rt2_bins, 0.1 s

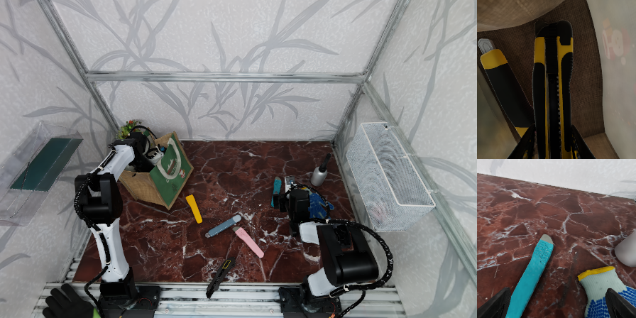R 383 -270 81, 87 0 -48, 7 -99 13, 95. L 449 294 82, 12 -24 -96, -55 -82 14, 33. Camera -120 -62 929, 63 0 -78, 1 -100 0

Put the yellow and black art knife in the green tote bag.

0 128 128 128 128 128 128 0 128 128 128 128 128 128 134
